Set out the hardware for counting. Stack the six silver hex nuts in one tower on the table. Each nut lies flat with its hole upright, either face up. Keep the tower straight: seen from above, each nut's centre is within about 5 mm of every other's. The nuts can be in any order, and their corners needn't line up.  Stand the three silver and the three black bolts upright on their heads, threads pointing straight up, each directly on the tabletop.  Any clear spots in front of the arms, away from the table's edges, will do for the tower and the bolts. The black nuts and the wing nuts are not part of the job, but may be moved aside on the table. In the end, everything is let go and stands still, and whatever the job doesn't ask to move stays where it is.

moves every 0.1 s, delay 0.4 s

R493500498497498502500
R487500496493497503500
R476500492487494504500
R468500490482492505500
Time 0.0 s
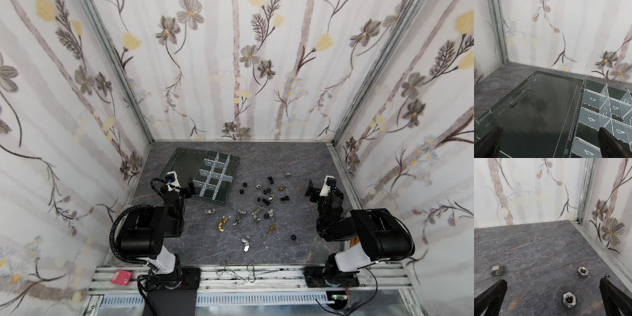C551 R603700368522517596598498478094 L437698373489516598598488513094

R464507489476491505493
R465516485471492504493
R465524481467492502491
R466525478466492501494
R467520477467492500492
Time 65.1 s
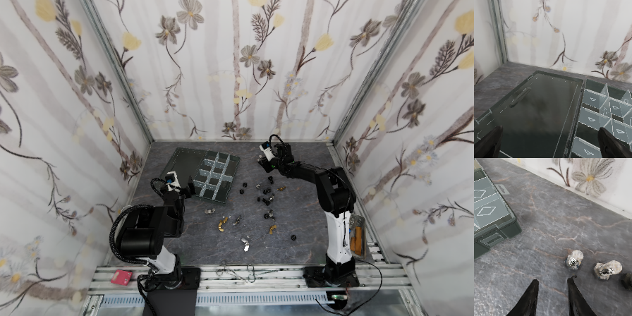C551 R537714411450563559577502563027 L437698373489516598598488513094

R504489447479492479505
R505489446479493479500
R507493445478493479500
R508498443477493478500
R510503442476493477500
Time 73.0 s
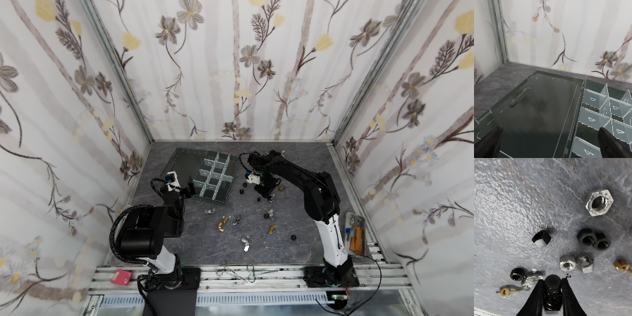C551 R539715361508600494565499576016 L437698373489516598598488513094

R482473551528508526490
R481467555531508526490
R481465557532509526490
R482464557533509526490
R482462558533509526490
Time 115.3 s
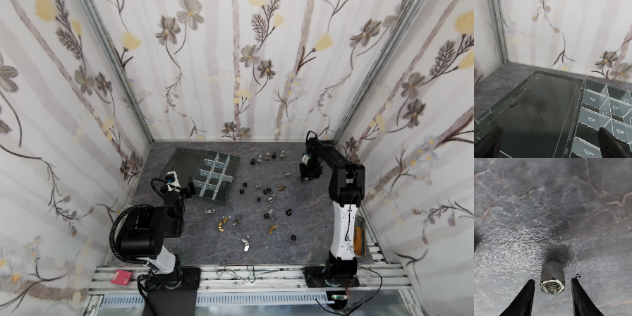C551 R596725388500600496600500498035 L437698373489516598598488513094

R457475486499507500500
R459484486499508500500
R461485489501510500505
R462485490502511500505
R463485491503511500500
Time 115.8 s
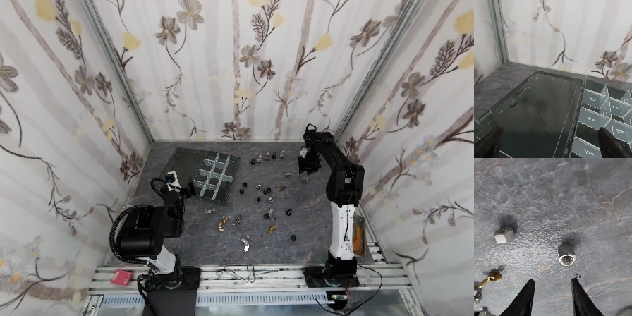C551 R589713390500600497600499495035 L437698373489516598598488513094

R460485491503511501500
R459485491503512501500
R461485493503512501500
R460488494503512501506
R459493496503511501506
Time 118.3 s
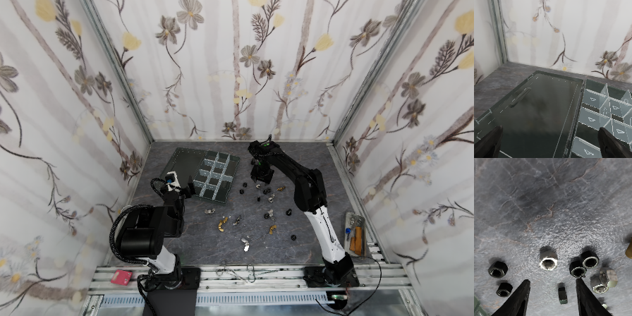C551 R534720379500600497593499463045 L437698373489516598598488513094

R498500502
hold
hold
hold
hold
hold
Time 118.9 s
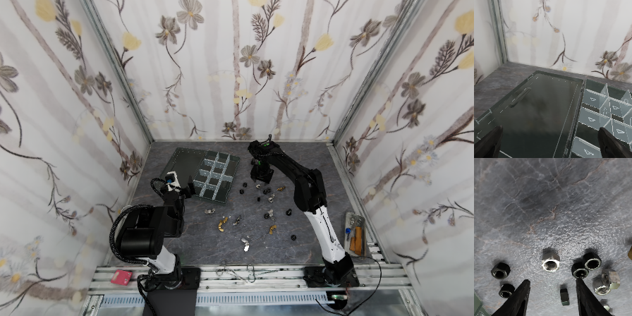C551 R534720380500600498593500462045 L437698373489516598598488513094

R499504499500498499491
R498508498500496499491
R498513499500496499495
R500517499500497499500
R502520498499497499500
R504519498498498498500
R503516499
R503514498
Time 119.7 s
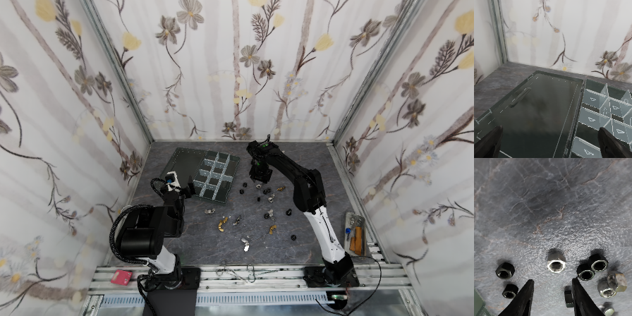C551 R532721380499600500593501464037 L437698373489516598598488513094

R504513497
R505513496
R505511495
R504507497
R504503497
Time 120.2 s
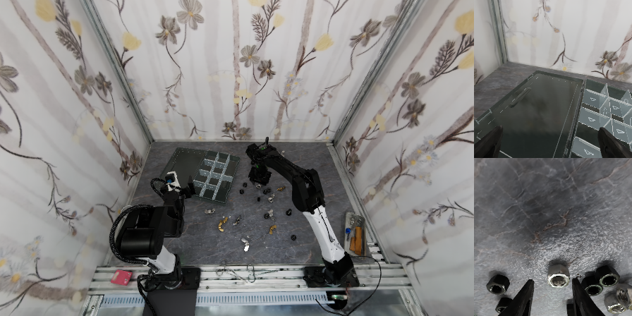C551 R532726380499600499593501464037 L437698373489516598598488513094

R504502497
R504502496
R504502496
R504500497
R503499499
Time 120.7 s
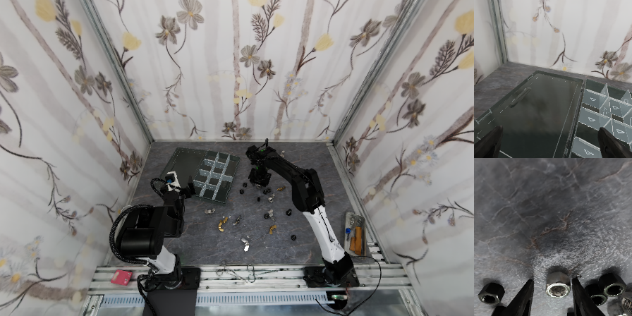C551 R532728380499600499593500464037 L437698373489516598598488513094

R502497500
R501496501
R501497501
R501497501
R501497501
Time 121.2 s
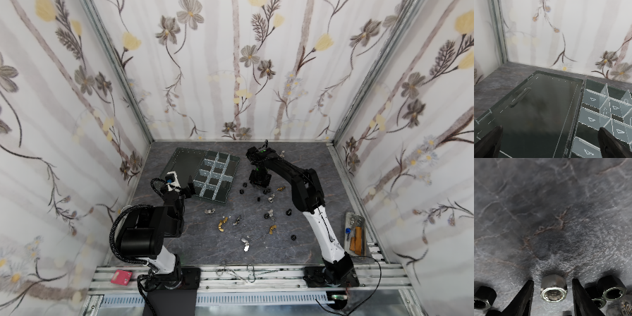C551 R533730379500600497594499465037 L437698373489516598598488513094

R501497501
R501497500
R501497500
R501497501
R501497501
R501497501
R500497501
R500497501
R500497500
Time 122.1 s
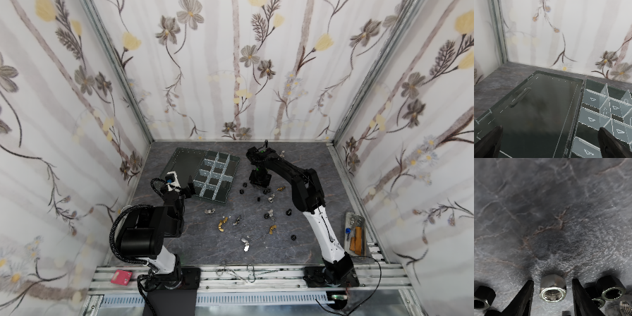C551 R533730379501600498594499466037 L437698373489516598598488513094

R500497500
R500497500
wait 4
R500501500500500500464
R500501500500500501464
R500501500500500501477
R500501500500500501477
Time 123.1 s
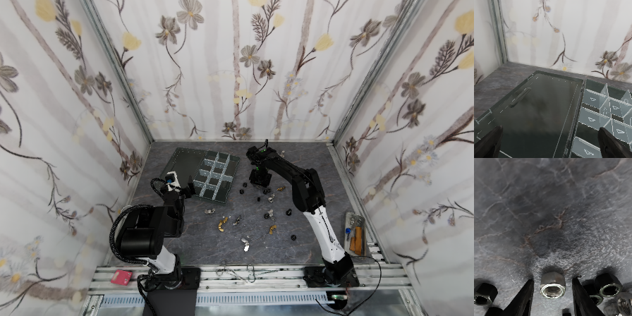C551 R533729379500600498594499466037 L437698373489516598598488513094

R498501501500500501477
R498485501
R498469501
R510454503501498501490
R522446505501496501490
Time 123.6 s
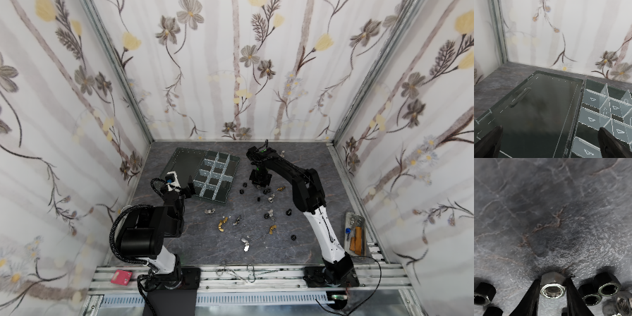C551 R533729379501600498594499466024 L437698373489516598598488513094

R537460503499494500490
R547476505498494500490
R545491503497493499490
R543502501497491499490
R540504502497490499490
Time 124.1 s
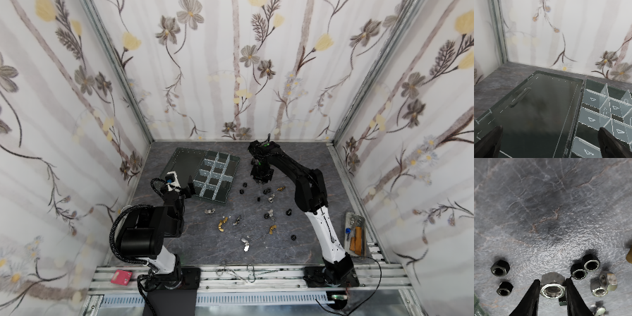C551 R535717380499600500595500468024 L437698373489516598598488513094

R538502504499489500490
R538499508501489501490
R541498509502489502490
R540498510502490502490
R540500510502490501490
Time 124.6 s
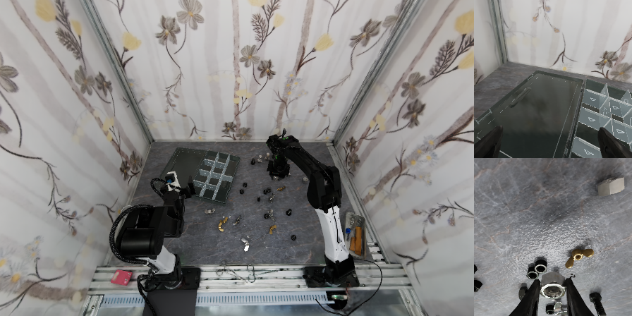C551 R554714382501600496596498473024 L437698373489516598598488513094

R539503510501489501490
R538505509501489501490
R538506509501489501490
R534508507501490501490
R528507507500491501490
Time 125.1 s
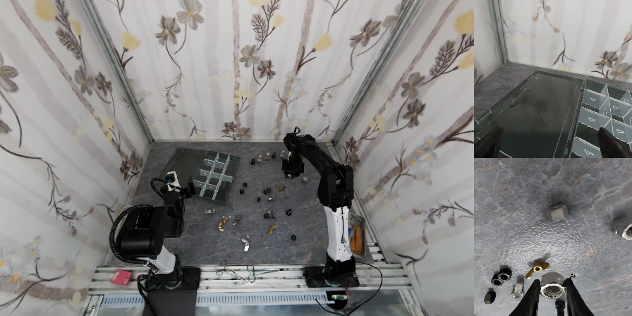C551 R572713384500600496598499482024 L437698373489516598598488513094

R522507506500492501490
R516506506500493501490
R513507506500494500490
R511508506500495500490
R510509506500496500490
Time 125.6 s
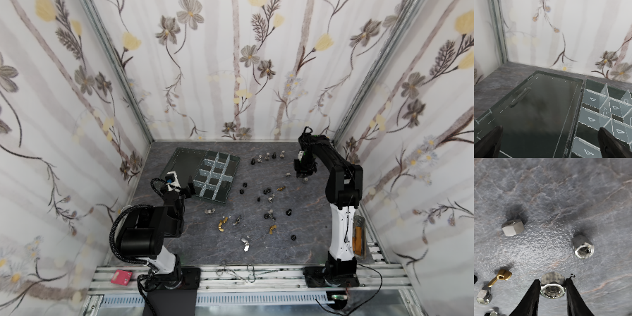C551 R587715386500600496600500490024 L437698373489516598598488513094

R511509506
R511510506
R511511506500498500490
R510511506
R507511505
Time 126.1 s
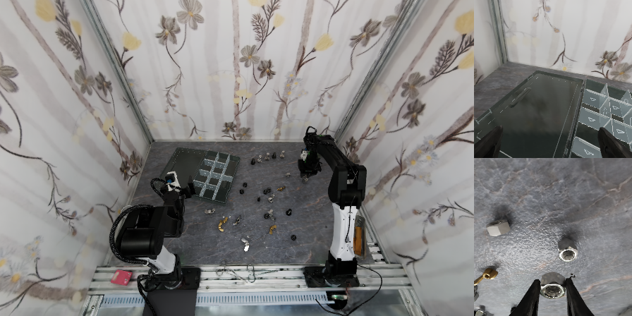C551 R591715387500600496600500496024 L437698373489516598598488513094

R504511504
R502511503
R502511503
R502511503
R502511503
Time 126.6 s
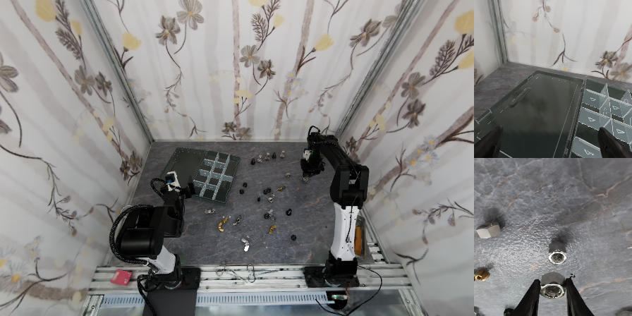C551 R595715388500600498600500497024 L437698373489516598598488513094

R501510502
R501506502
R500500502
R500497502
R500497502
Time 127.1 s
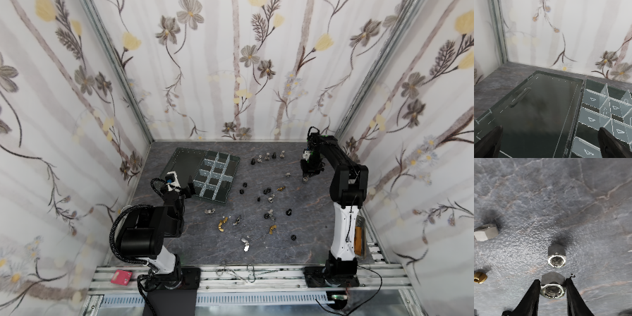C551 R595717388500600497600500498024 L437698373489516598598488513094

R500498501
R500498500
hold
hold
hold
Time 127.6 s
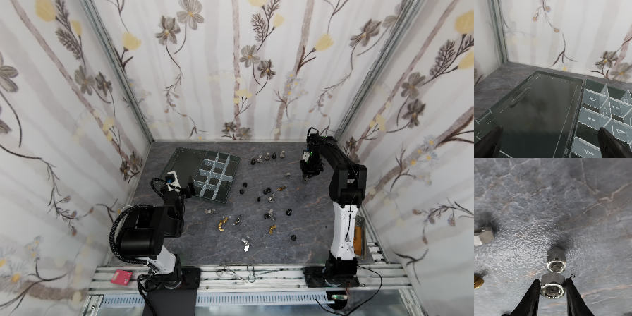C551 R595718388500600496600500498024 L437698373489516598598488513094

R502502500
R503504500
R504505500
R503508500
R501511499
R499513498
R499512496
R499511495
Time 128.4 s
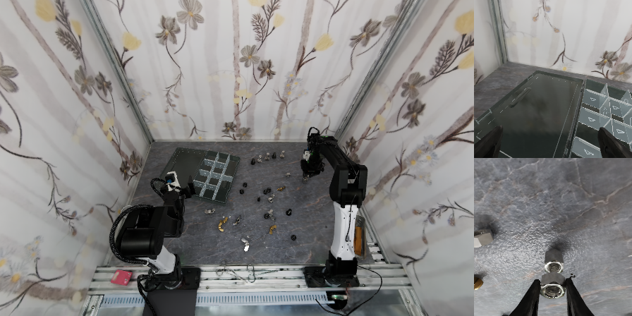C551 R596718389500600498600500497024 L437698373489516598598488513094

R499510495
R499509495
R499509495497499500490
R499509495497499500490
R499508495
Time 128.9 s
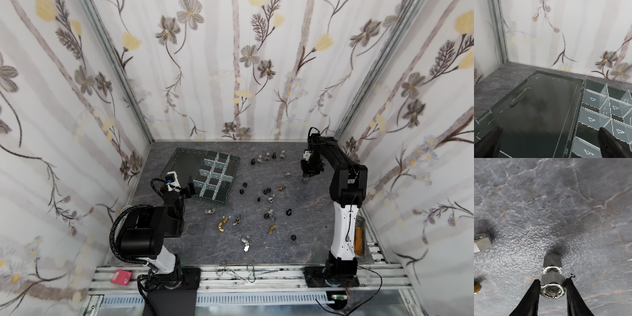C551 R596719390500600499600500497024 L437698373489516598598488513094

R499507496
R499504498
hold
hold
hold
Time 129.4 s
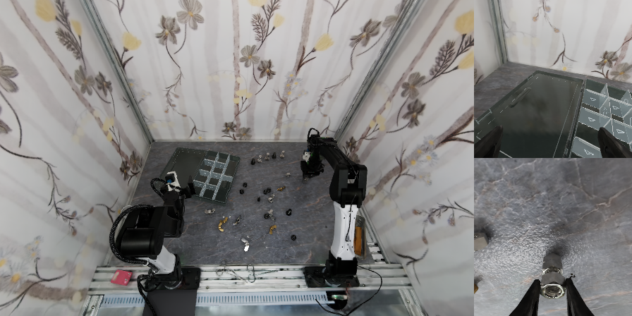C551 R596720389500600497600500498024 L437698373489516598598488513094

R500499500500500500514
R500499500500500500513
R500499500500500500511
hold
hold
hold
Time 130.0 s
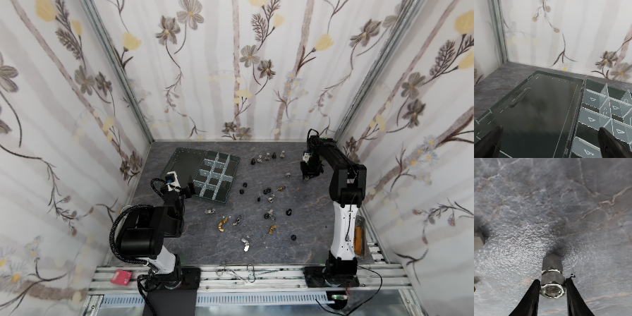C551 R596721389500600496600500498030 L437698373489516598598488513094

R498484500
R496468500
R485454493501501500500
R474448485501503500500
R462462473499504500500
R456467471501505501500
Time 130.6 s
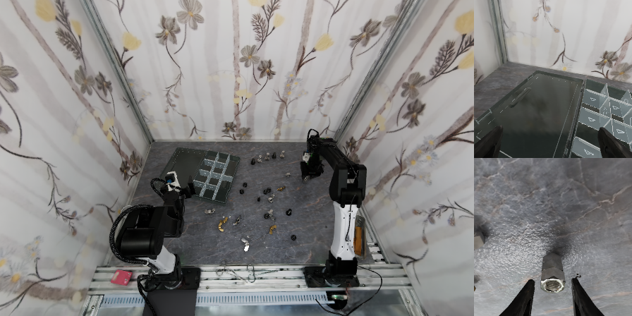C551 R596720389500600496600500498036 L437698373489516598598488513094

R456475471502506501500
R471482480502506501500
R472487484503507501507
R469489484504507501507
R462489479505507501500
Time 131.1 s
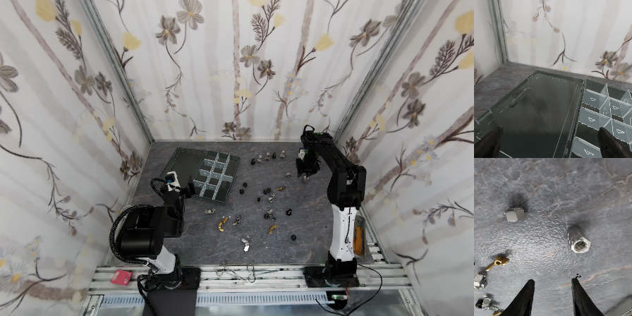C551 R586710383501600495600499498036 L437698373489516598598488513094

R456490480506507502500
R457494482507507502500
R460499484507508502500
R461505484506508502506
R463506486506508503506
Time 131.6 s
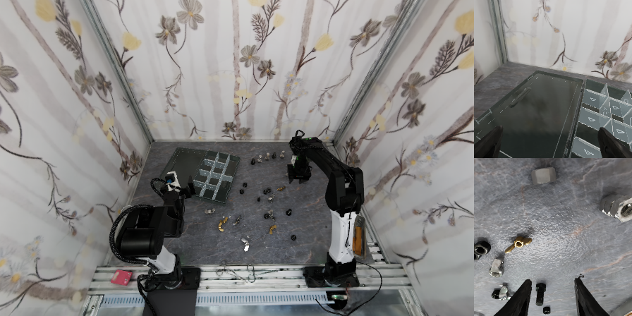C551 R573710373502600492600498494042 L437698373489516598598488513094

R467504489507508503500
R472501493507507503500
R476497496507507504500
R479495498507506504500
R482494497506505503500
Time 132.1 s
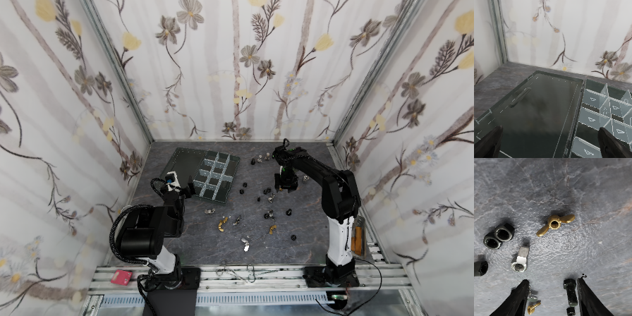C551 R559716364503600492599496490047 L437698373489516598598488513094

R484492498505504503500
R486491498505503503500
R488492498504503503500
R489493497504503503500
R488492497504503503500
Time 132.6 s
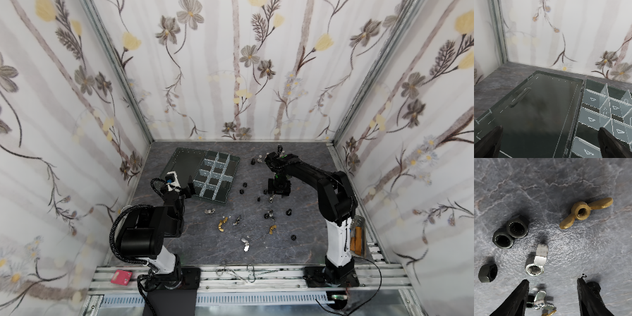C551 R552721361503600495599496486047 L437698373489516598598488513094

R489492497504503503500
R490490499504502503500
R493489500503502503500
R494488501503502503500
R494488500503501503500
